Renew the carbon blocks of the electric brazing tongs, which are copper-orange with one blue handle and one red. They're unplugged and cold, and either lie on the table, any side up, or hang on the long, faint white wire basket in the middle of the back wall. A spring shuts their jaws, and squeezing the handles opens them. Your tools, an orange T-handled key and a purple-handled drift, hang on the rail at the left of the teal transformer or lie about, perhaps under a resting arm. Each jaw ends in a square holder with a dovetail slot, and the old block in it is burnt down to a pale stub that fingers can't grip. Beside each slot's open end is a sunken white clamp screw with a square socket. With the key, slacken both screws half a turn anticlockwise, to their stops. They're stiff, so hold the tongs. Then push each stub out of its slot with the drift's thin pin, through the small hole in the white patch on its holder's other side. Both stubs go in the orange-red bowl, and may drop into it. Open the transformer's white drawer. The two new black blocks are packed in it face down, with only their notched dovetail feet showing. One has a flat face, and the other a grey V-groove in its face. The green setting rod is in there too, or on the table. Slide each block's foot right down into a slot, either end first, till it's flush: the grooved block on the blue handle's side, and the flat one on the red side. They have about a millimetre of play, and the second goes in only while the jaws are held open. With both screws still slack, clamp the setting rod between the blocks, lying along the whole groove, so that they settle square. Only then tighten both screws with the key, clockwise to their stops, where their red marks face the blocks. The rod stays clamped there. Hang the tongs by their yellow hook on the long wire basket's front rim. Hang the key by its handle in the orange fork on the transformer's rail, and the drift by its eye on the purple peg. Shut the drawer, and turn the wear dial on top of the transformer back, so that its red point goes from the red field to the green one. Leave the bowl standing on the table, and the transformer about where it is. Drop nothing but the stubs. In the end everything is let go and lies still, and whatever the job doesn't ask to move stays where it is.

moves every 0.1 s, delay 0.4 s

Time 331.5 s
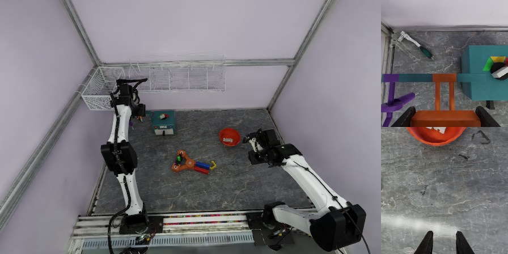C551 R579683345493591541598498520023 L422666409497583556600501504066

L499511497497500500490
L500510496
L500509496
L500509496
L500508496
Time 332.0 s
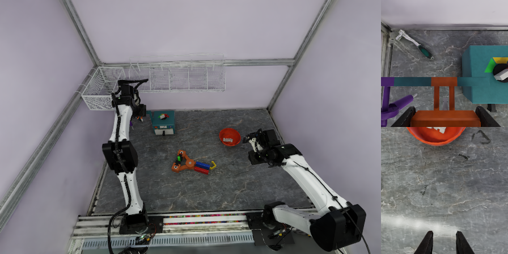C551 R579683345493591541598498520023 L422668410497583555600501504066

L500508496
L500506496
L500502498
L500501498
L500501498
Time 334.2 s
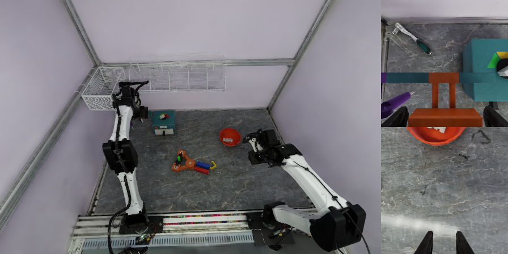C551 R579683345493591541598498520023 L423671408497585552600501504083

L508469472506506504500
L512461478508511507500
L518464489508516511500
L523472494506520513500
L526484499504522515500
L524489502503523516500
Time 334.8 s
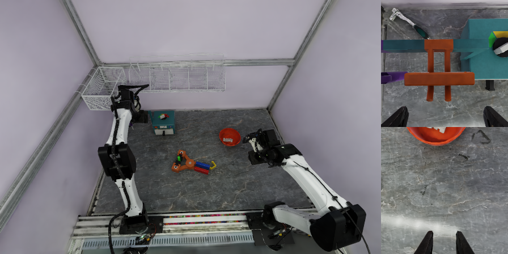C551 R579683345493591541598498520023 L424669398498587549600501502083

L521491505504523516500
L520491508505523516500
L520493513505523516500
L521494518506523516500
L521498524507523516500
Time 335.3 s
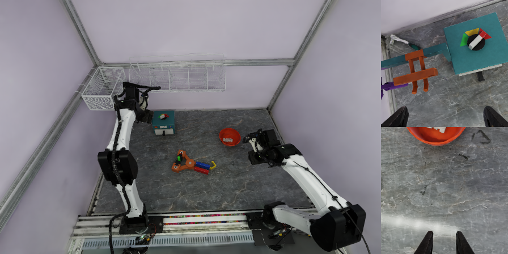C551 R579683345493591541598498520023 L434662397498584554596516478083

L522504529507523516500
L522513534506523516500
L523517537505523516500
L522519541506522515500
L521519541506520514500
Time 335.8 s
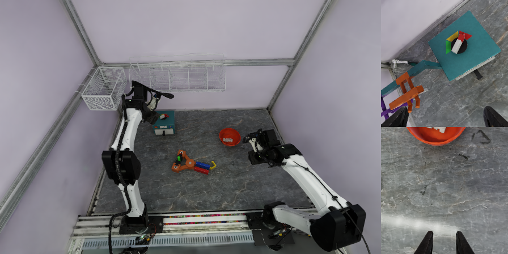C551 R579683345493591541598498520023 L442660400499582557581534453083

L518517537506517512500
L513515533506514509500
L510512529506511507500
L507509526506508505500
L507507524505506504500
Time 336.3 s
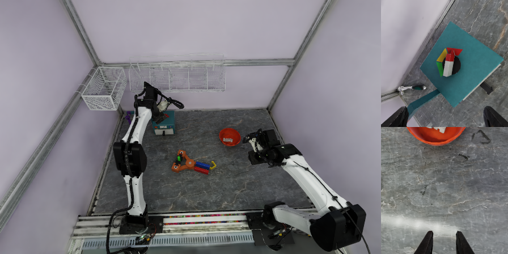C551 R579683345493591541598498520023 L450668410500582557560546435083

L507506521505505503500
L505506518504504501500
L503507515503502500500
L501507515503501500500
L501507516503501500500
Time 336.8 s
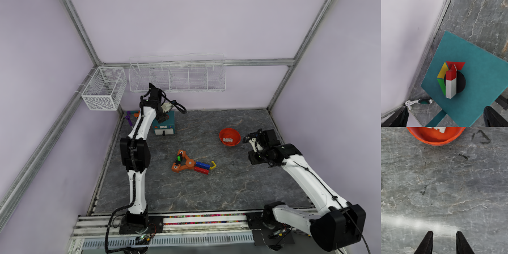C551 R579683345493591541598498520023 L453675418501581559546552428083

L501507516504501499500
L501505514504501499500
L502503512503501499500
L502504510
L502504509
